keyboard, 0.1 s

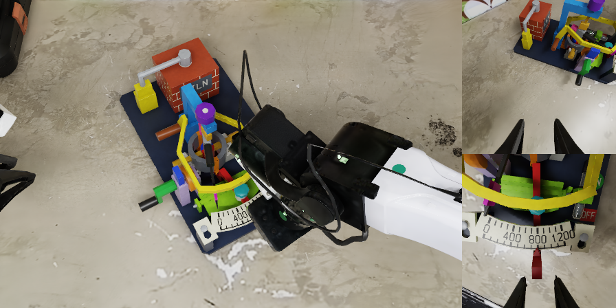R 78 600 213, -12 98 19, 81 -1 58, 32. L -257 525 244, 46 68 57, 78 0 -63, 31. Camera 709, 2 89 46, 100 -2 0

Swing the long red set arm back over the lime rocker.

R> d6 r4 w6 k2 e4
